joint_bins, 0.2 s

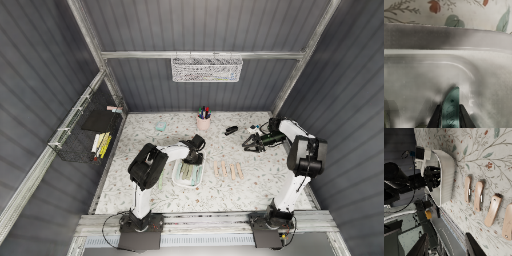R joints -12 113 86 -85 -56 -22, 326 -225 164, -4 86 -51, -4 -51 -86, 39. L joints -39 112 70 -30 4 -29, 314 36 19, 18 -24 -95, -21 -96 20, 18. Camera -129 68 880, 64 -1 -77, -2 -100 0

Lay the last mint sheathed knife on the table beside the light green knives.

128 128 128 128 128 128 112 139 118 106 158 156 130 0
